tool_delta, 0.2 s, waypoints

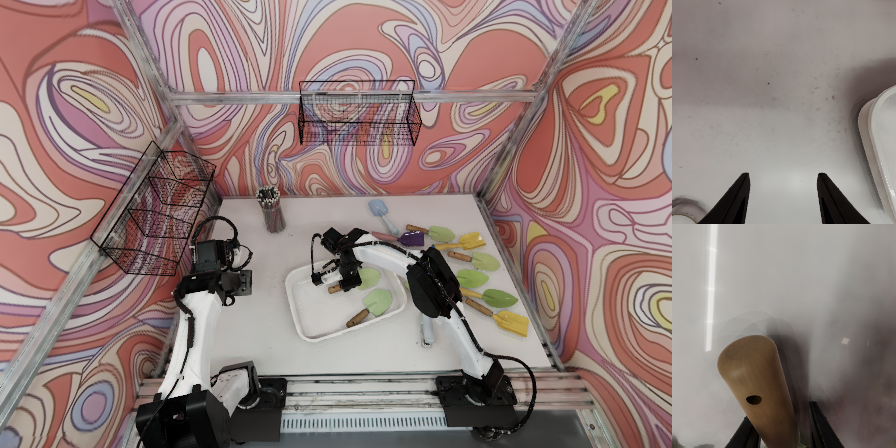R 23 873 438, -8 100 -3, -25 1 97, 34. L -281 729 376, -2 88 48, 100 0 5, 50. Camera 892, -1 78 63, 100 1 0

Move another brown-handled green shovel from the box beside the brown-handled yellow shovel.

R500500500500500500496 L500500500500500500499
